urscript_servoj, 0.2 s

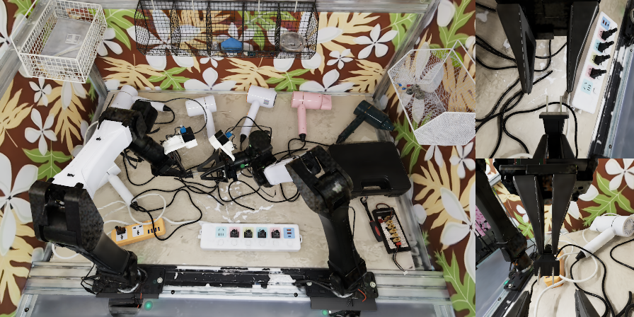R joints 35 126 65 65 -76 28, 279 98 152, -37 93 1, 84 34 -43, 41. L joints -10 93 80 -78 38 51, 263 155 179, -13 -59 -79, -85 -35 40, 13. Camera -119 -17 898, 52 2 -86, 2 -100 -1
servoj([0.6101, 2.1980, 1.1340, 1.1318, -1.3271, 0.4970]) # right
rq_move(146) # right
servoj([-0.1817, 1.6266, 1.4000, -1.3531, 0.6599, 0.8863]) # left
rq_move(220) # left

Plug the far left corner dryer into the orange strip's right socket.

servoj([0.6288, 2.1359, 1.1581, 0.9365, -1.3138, 0.3804]) # right
rq_move(144) # right
rq_move(255) # left
